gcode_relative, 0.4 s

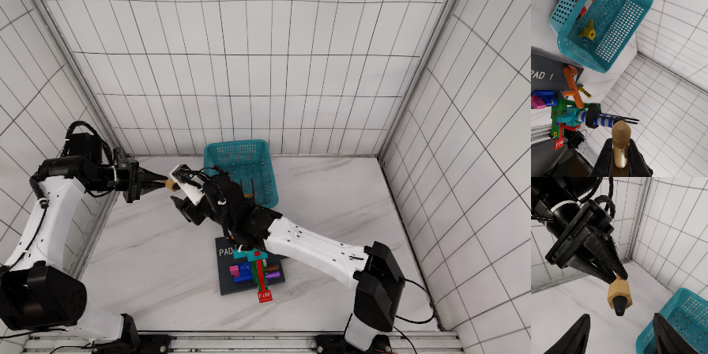R 296 143 339, 59 77 -23, 80 -58 15, 58. L 344 214 318, 36 -80 -48, 60 -20 78, 11. Camera -123 -60 886, 65 0 -76, 0 -100 0

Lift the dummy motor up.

T1 G91 G1 X10.6 Y17.0 Z-4.3 A-7.9 B-8.0 C3.3 S58.6
T2 G91 G1 X0.0 Y0.0 Z0.0 A0.1 B-0.1 C-0.1 S0.0
